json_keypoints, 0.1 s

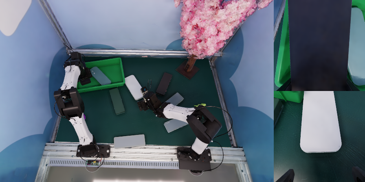R 333 -4 57, 61 35 -71, 50 -86 0, 92. L 467 421 111, 28 15 -95, 43 -90 -1, 68. Camera -88 38 989, 46 1 -89, 3 -100 0
{"right": {"points": [260.1, -46.4, 142.5, 304.8, 44.5, 57.3, 361.1, -52.1, 57.1]}, "left": {"points": [433.2, 403.1, 224.9, 486.2, 381.0, 110.7, 448.4, 460.3, 111.6]}}

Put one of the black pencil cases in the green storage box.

{"right": {"points": [260.1, -46.3, 142.6, 304.8, 44.5, 57.3, 361.2, -52.0, 57.3]}, "left": {"points": [442.5, 410.5, 212.2, 489.2, 407.1, 99.3, 469.4, 449.7, 99.6]}}
